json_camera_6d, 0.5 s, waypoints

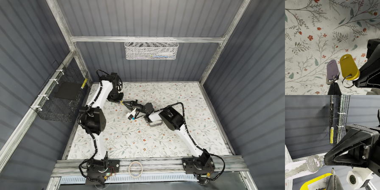R -138 60 876, -93 -32 -19, 35 -55 -76, 1. L -178 57 864, 10 59 80, 98 7 -18, 2. Camera 876, 1 -63 -78
{"right": {"position": [-0.138, 0.060, 0.876], "rotation": [-0.143, 0.768, -0.624, 0.345, -0.552, -0.759], "gripper": 0.001}, "left": {"position": [-0.178, 0.057, 0.864], "rotation": [0.164, -0.803, 0.573, 0.981, 0.074, -0.177], "gripper": 0.002}}

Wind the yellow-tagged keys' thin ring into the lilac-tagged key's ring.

{"right": {"position": [-0.139, 0.069, 0.879], "rotation": [-0.157, 0.897, -0.414, 0.240, -0.372, -0.897], "gripper": 0.000}, "left": {"position": [-0.178, 0.057, 0.864], "rotation": [0.164, -0.803, 0.573, 0.981, 0.074, -0.177], "gripper": 0.000}}
